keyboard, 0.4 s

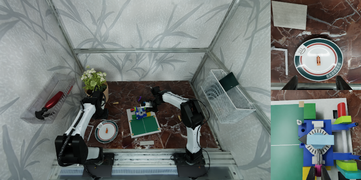R 92 830 468, -55 83 -10, -17 1 99, 10. L -243 748 370, 0 99 13, 100 -1 1, 59. Camera 902, 0 77 64, 100 1 0

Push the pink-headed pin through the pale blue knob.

R> a5 s1 x10
